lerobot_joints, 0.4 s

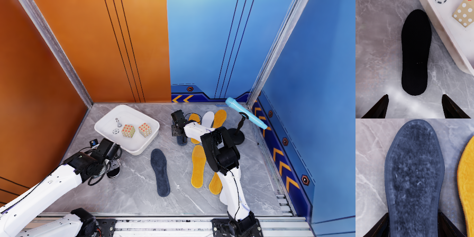R joints 28 132 93 -19 11 17, 505 -75 14, 57 7 -82, 13 -99 0, 61. L joints -26 65 46 -52 -25 -52, 236 266 118, 44 27 -86, 51 -86 0, 76. Camera -61 -64 788, 65 0 -76, 0 -100 -1
{"right_j1.pos": 28.0, "right_j2.pos": 132.1, "right_j3.pos": 93.3, "right_j4.pos": -18.6, "right_j5.pos": 10.9, "right_j6.pos": 17.1, "right_grip.pos": 67, "left_j1.pos": -25.9, "left_j2.pos": 65.3, "left_j3.pos": 45.5, "left_j4.pos": -52.2, "left_j5.pos": -25.4, "left_j6.pos": -52.2, "left_grip.pos": 83}

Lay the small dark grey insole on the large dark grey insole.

{"right_j1.pos": 27.9, "right_j2.pos": 129.4, "right_j3.pos": 95.9, "right_j4.pos": -23.5, "right_j5.pos": 10.8, "right_j6.pos": 17.1, "right_grip.pos": 22, "left_j1.pos": -25.9, "left_j2.pos": 65.3, "left_j3.pos": 45.5, "left_j4.pos": -52.2, "left_j5.pos": -25.4, "left_j6.pos": -52.2, "left_grip.pos": 83}
